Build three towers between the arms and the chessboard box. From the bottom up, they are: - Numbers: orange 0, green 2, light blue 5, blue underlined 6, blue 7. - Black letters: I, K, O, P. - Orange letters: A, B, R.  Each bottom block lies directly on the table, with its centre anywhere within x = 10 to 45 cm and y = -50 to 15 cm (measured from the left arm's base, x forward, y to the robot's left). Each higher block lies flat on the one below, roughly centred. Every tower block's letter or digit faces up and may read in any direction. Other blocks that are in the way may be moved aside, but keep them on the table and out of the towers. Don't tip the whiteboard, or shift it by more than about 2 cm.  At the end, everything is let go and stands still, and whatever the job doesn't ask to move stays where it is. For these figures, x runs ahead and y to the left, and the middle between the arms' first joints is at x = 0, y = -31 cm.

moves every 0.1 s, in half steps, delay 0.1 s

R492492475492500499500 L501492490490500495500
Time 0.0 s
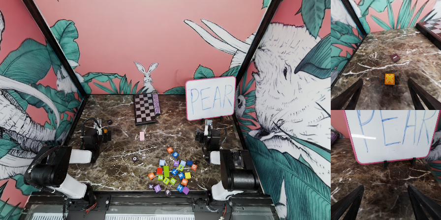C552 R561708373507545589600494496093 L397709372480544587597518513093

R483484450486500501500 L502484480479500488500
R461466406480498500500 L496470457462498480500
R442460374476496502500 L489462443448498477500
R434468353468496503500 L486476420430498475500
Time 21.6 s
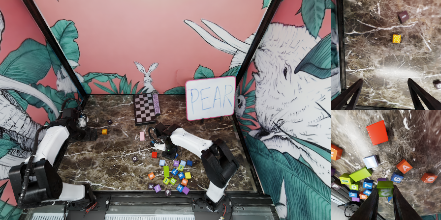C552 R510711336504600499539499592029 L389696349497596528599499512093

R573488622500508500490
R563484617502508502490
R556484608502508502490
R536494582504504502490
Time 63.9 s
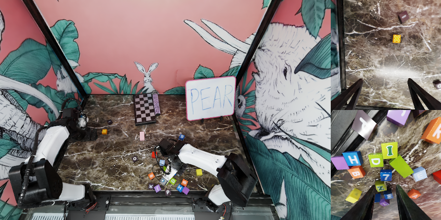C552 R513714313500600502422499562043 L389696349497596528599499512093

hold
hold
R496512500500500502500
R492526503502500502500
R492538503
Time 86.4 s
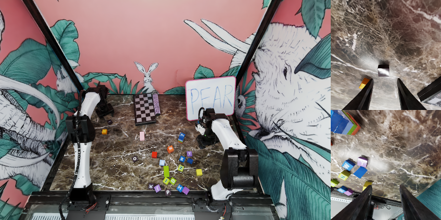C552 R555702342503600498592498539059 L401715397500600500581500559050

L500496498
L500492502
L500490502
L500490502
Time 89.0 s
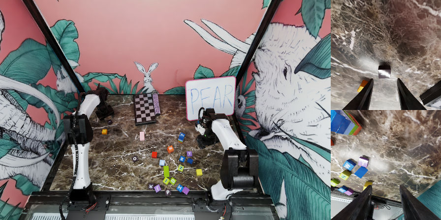C552 R554701342502600498592499539059 L401717396500600503581498559050

L501554492490502499500
L501554492490502499500
L501554492490502499500
L501548490490502499500
L501532492492502499500
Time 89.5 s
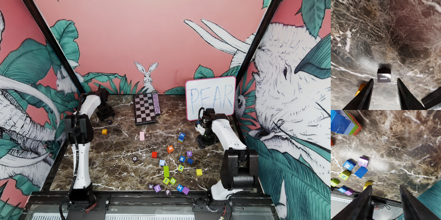C552 R554701342502600498592499539059 L401722396500600500581500559050

L500510496
L500496502
L500494502
L500494502
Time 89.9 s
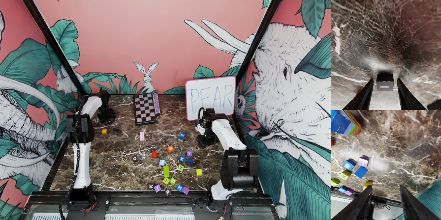C552 R554701342502600498592499539059 L401725395500600499581501558050

L500494502
L500494502
L500494502
L500494502
L500494502
L500494502
L500494502
L500494502
L500494500
L498496500
hold
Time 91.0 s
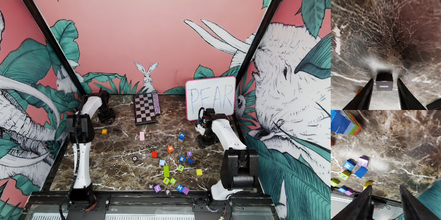C552 R554701342502600498592499539059 L401724395500600499581500558050

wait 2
L498496500500498500472
L496496500500498500472
L495478506506498501485
L495460512510498501493
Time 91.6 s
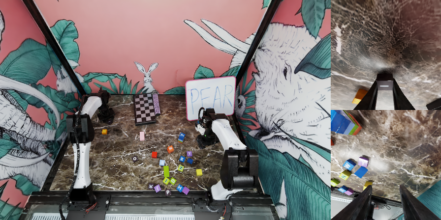C552 R554701342502600498592499539059 L401724395500600499581501558029

L501434506510498499493
L506408503510498499493
L521390492512498499490
L534388481514498499490
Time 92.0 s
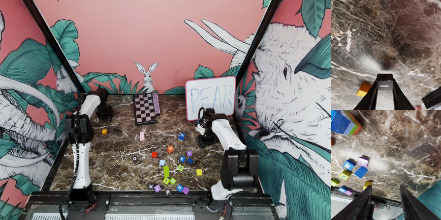C552 R554701342502600498592499539059 L401715396500600503581498559028

L567416446514502499490
L598446417512506499504
L621484387504510498500
L625504387504508498490
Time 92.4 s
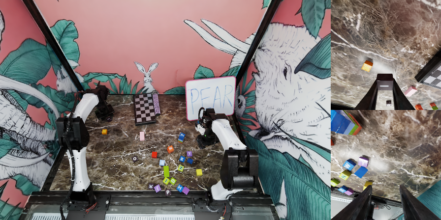C552 R554701342502600498592499539059 L413704382501600504583497555028

L617514387504506498490
L612518382502504498490
L610512382504502498504
L612510380504502498500
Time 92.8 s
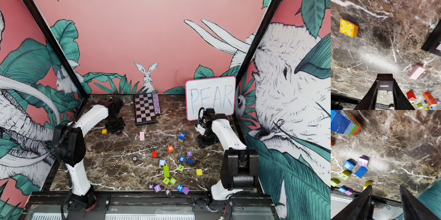C552 R554701342502600498592499539059 L432706360501600502588498548028

L610510378504502498490
L609512374502500498490
L606512376500500498490
L606512376500502498504
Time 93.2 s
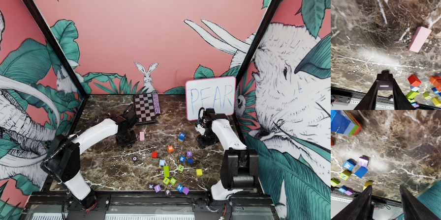C552 R554701342502600498592499539059 L452707338502600501591497540028

L599528389500502500500
L588544398500504502490
L559556427500500504490
L535566451500500504490
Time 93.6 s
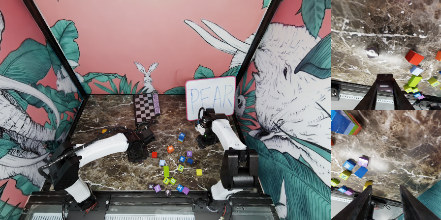C552 R554701342502600498592499539059 L468709320504600501595496532028

L506562476497496508504
L491552491497498508500
L490534497499498506490
L490526495
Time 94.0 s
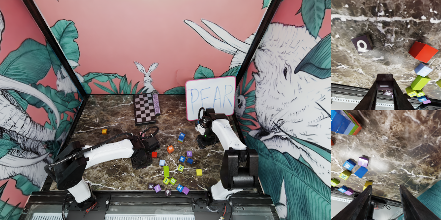C552 R554701342502600498592499539059 L469715318502600500595498532028

L490524495499500506504
L490522495499500506500
L488522495499500506490
L489522493497500506490
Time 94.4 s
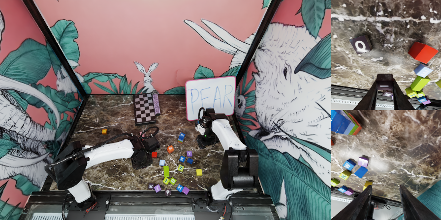C552 R554701342502600498592499539059 L470716318503600500595497532029

L490518495499500506490
L494512497
L498504500
hold
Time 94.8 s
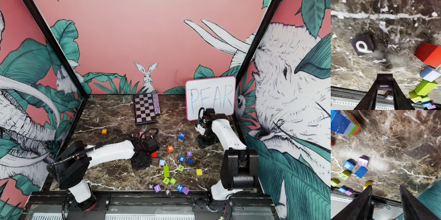C552 R554701342502600498592499539059 L468718317500600500595500532029

hold
hold
hold
L518506504500498498490
L535512509502498496490
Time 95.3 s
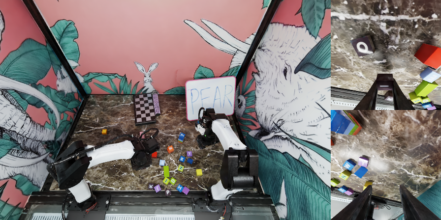C552 R554701342502600498592499539059 L468718318500600500594500533029

L526524504500500498490
L514528499500500500490
L504518498
L498516496
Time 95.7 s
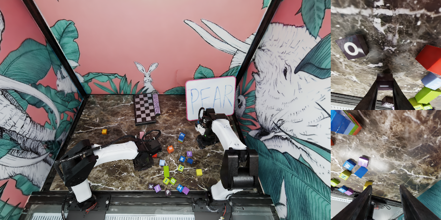C552 R554701342502600498592499539059 L470723318499600499594501534029

L498510496498500500514
L500506496498502500513
L508492501500502498510
L512482505503502494500
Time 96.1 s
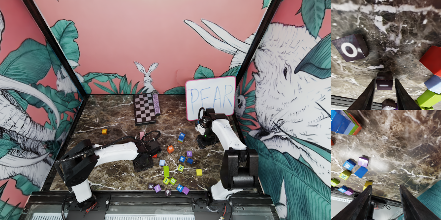C552 R554701342502600498592499539059 L470724317499600499594501534040

L504462498500506498500
L497440494498510500500
L503416490500528498508
L509398489503548494508
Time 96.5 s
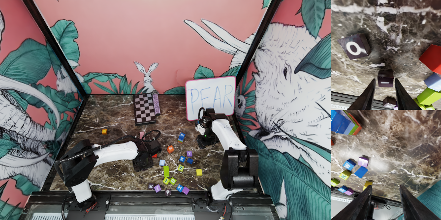C552 R554701342502600498592499539059 L469721317498600499595503532043

L520412478503578494500
L523434466503602494500
L515468451500620500500
L505488444498628504500
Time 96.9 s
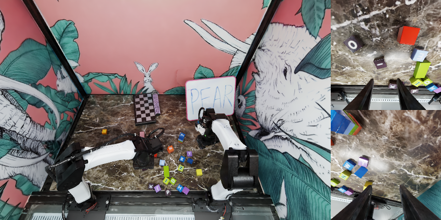C552 R554701342502600498592499539059 L473711314500600500600500498048

L509490447500632502500
L509490449500634500500
L519488454500636498500
L526486458498636496500
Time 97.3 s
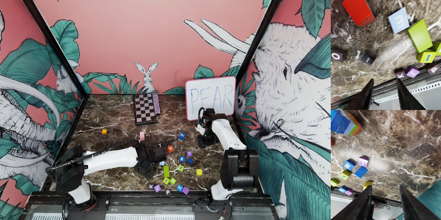C552 R554701342502600498592499539059 L476712304498600499575501434048

L528484459498636496500
L528482457498636496500
L532482459501622494500
L536482463501608490500
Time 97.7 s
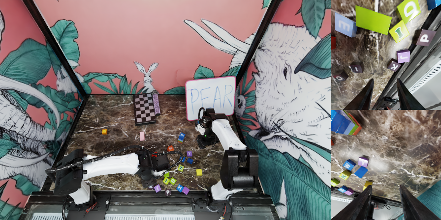C552 R554701342502600498592499539059 L479711298498600500528500404048

L525498474501578494500
L516512481498552496500
L509518493498528496500
L500524496498514500500
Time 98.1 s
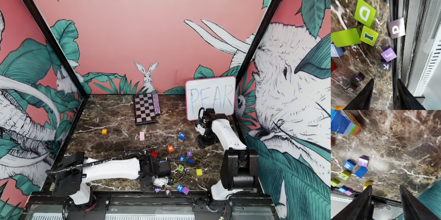C552 R554701342502600498592499539059 L481712293499600500490500400048

L500516498498508500500
L506508499498506498500
L508502497496506496500
L506500497496504496500
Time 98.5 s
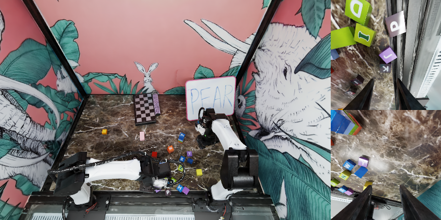C552 R554701342502600498592499539059 L480714293498600501489501401048

L506500497496504498500
L505500494
L505500494
L504500496
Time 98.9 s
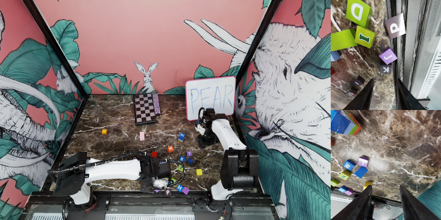C552 R554701342502600498592499539059 L480714293499600501487501401048

L504500496
L502500496
L502500496
hold
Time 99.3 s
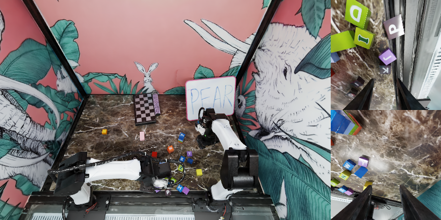C552 R554701342502600498592499539059 L481714293499600500487500401048

hold
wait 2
L508514505500500498500
L513530509502500496500
L509542507
